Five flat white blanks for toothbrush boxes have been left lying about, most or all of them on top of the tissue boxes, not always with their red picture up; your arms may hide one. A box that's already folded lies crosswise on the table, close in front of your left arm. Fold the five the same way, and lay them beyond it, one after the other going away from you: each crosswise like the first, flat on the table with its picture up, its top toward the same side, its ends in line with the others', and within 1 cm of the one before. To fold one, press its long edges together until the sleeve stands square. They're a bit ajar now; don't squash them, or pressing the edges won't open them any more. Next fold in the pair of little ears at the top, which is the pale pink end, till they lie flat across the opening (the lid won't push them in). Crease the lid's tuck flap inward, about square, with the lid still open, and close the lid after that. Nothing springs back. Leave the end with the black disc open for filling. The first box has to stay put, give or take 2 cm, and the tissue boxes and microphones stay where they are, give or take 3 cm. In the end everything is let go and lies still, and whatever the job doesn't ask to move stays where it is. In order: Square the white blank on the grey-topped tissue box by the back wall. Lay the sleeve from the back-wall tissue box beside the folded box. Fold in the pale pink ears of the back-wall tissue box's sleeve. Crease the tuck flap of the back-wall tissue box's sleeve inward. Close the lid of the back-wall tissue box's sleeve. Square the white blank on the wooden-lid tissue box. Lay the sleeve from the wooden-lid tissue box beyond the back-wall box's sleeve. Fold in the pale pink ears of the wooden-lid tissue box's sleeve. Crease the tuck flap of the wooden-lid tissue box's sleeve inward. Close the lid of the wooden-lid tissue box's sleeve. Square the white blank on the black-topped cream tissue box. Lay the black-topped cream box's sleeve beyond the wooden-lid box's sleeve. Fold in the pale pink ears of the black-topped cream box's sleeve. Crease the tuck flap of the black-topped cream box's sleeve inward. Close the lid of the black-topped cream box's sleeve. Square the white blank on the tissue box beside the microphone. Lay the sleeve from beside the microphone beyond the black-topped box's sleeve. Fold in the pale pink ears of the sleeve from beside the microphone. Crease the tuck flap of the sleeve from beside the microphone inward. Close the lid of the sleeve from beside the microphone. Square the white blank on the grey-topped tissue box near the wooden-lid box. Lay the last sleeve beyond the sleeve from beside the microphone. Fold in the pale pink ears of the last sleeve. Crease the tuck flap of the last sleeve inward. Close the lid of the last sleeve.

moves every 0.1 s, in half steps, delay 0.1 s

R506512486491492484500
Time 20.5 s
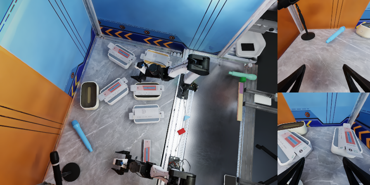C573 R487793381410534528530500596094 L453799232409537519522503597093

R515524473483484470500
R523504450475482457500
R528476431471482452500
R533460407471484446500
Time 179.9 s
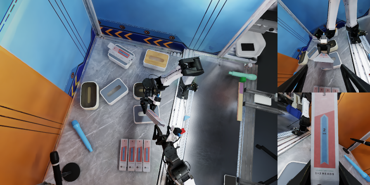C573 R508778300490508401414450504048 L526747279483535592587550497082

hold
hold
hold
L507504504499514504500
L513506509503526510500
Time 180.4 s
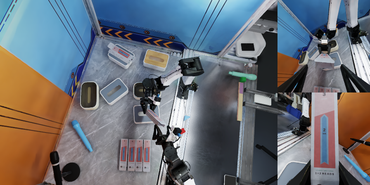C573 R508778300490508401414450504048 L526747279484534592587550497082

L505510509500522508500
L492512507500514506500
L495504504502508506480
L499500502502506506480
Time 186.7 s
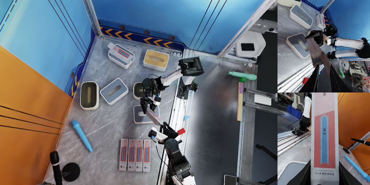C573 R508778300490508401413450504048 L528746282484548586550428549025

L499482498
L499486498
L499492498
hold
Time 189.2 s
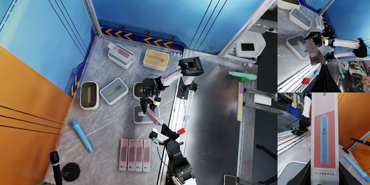C573 R507778300490508401414450505048 L529743280483546587551428548002

hold
L515490508514514498499
L530480516530530495499
L529478521538534495499
L528478523542536494499
L524476526542536494499
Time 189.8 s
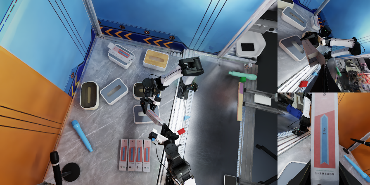C573 R508777300491508401414449504048 L530743281491534594553422534002

L524472524544534495499
L512482526539528497499
L499494523533520499499
L498494515523514500499
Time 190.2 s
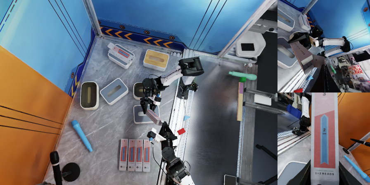C573 R508777300490508401414449504048 L530742284503516599554417512002

L499494511515508500499
L493496506510504499514
L488498503510500497508
L488502503508500498506
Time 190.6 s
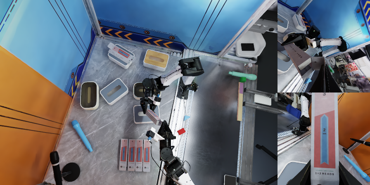C573 R507778300490508401413450505048 L529743285504512599555417508012

L490506503
L494504502
L494504502
L497500503497498497500
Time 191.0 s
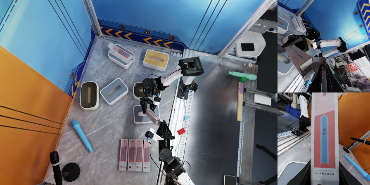C573 R507778300489509401413451505048 L528743285504510599555417506010

L499498504494494495500
L490504495485484498510
L478508483473474500510
L472508477461464503517
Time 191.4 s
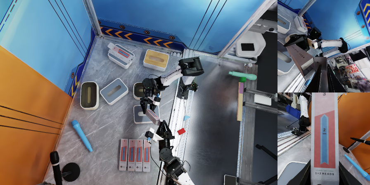C573 R507778300489509401413451505048 L527744284499515599553417514019

L470510477453456503512
L475516478447454503513
L474520476440450503508
L473534485435452500506
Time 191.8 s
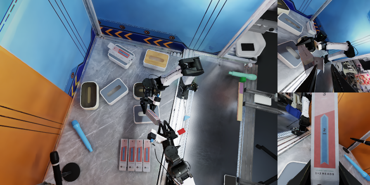C573 R507778300490509401413450505048 L527740283480536591552425541038

L476538488435452500500
L481538491441460499500
L488534493448466499500
L491530492460476497500
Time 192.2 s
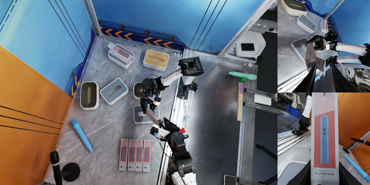C573 R507778300490508401413450504048 L526744287469559574545440566039

L498528494472486496500
L497518488482490497500
L497508490491494498500
L496504493496494499500
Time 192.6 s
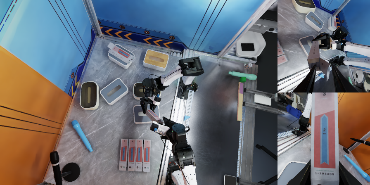C573 R507778300490508401413450504048 L526747286467565568543446572039

L496502495498496499500
L499500496
L499500496
hold
hold
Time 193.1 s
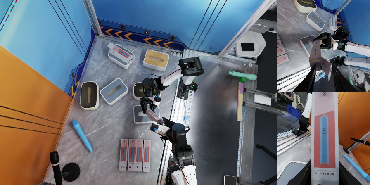C573 R507778300490508401413450504048 L526747285466566567542447573039

hold
hold
hold
hold
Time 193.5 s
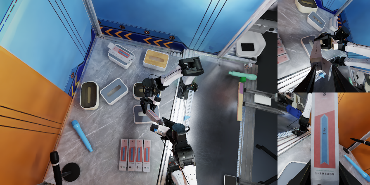C573 R507778300490508401413450504048 L526747285466566567541447574039

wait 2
L499506496499502502500
L500510492497506503500
L497512482497506503500
L496514474499506502500
L497516468
L496516466
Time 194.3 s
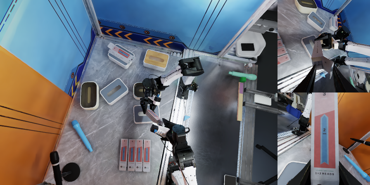C573 R507778300490508401413450505048 L526747283466565568543447573039

L495520470
L496524472496506499500
L493528477496506499500
L492530481496506499500
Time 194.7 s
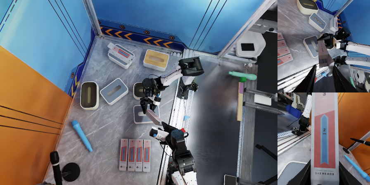C573 R507778300490508401413450505048 L524747279466565568543446573039

L490532488496504499500
L491532497
L488530503
L490528507
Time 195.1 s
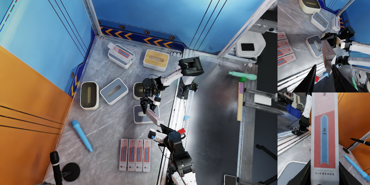C573 R507778300490508401413450505048 L523751277466567566542448574039

L490522507
L494520508501502502500
L496514507
L497510505
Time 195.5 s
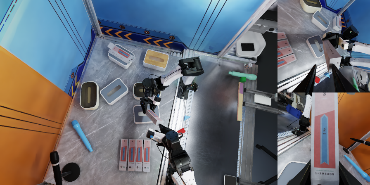C573 R507778300490508401413450505048 L521754278466567566542448574039

L497508503
L497508503
L497510503
L497510503
L499506502
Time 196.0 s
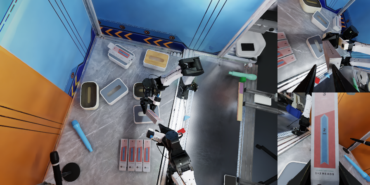C573 R507778300490508401413450505048 L521754278466567566542448574039

L501504502
L500504500
L500504500
hold
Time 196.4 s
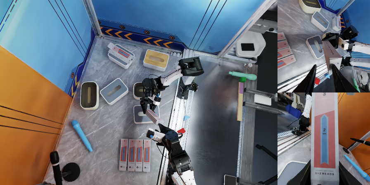C573 R507778300490508401413450505048 L521754278466566567543448573039

L500504500
hold
L500504500
hold
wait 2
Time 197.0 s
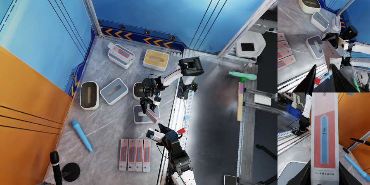C573 R507778300490508401413450505048 L521754278466566567543448573039

L506498486
L510490472495498497500
L519472453495498497500
L527450436
R477504507506522498490 L513430440502490501523
R456508513510542497490 L497424447506482505523
